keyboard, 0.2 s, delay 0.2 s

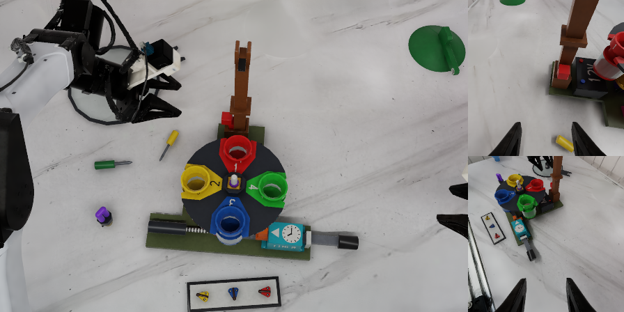R 293 631 212, -67 62 41, 52 0 86, 40. L -97 762 445, 83 56 2, 6 -5 -100, 49. Camera 853, 1 91 41, 100 -1 0

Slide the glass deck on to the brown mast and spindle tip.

L> a26 r1 w11 q4 j4
